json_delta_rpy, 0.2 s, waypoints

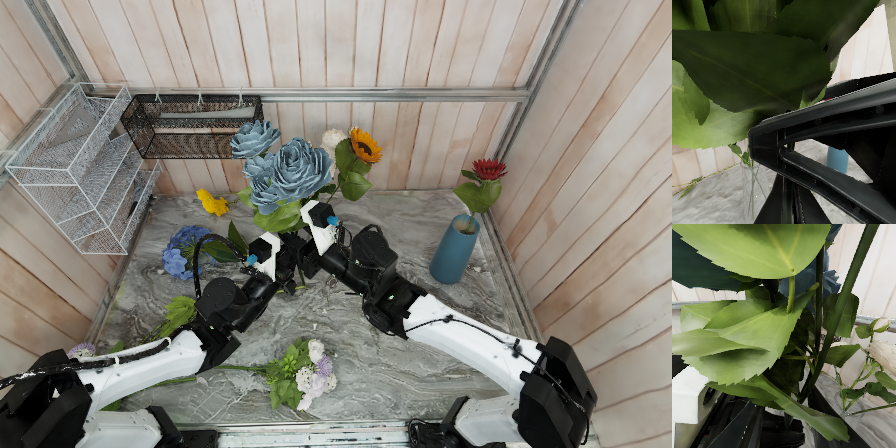R 310 28 368, 64 77 4, 77 -64 0, 43. L 311 22 317, 78 -60 19, -61 -79 -2, 6. Camera -117 -42 901, 63 -2 -77, -3 -100 0

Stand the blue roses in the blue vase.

{"right": {"position": {"x": 3.7, "y": 1.9, "z": 2.7}, "rotation": {"roll": 0.9, "pitch": -1.1, "yaw": -0.2}, "grip": 0.00}, "left": {"grip": 0.00}}
